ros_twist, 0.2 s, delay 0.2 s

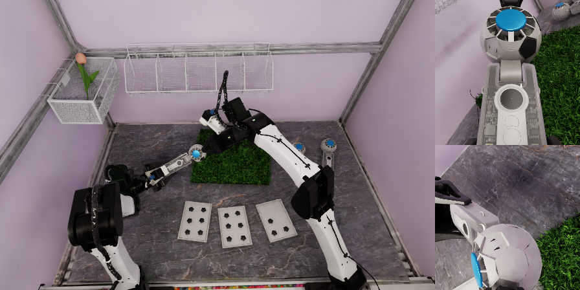R 432 100 196, 11 74 -67, 73 -52 -45, 18. L 399 234 131, 60 -80 -8, -69 -46 -57, 46. Camera -120 67 878, 64 -1 -77, -2 -100 -1

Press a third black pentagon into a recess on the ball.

right_twist: {linear: {x: -0.004, y: 0.000, z: -0.002}, angular: {x: 0.00, y: 0.00, z: 0.00}}
right_gripper: {position: 0.011}
left_twist: {linear: {x: -0.001, y: 0.004, z: 0.000}, angular: {x: 0.00, y: 0.00, z: 0.00}}
left_gripper: {position: 0.000}
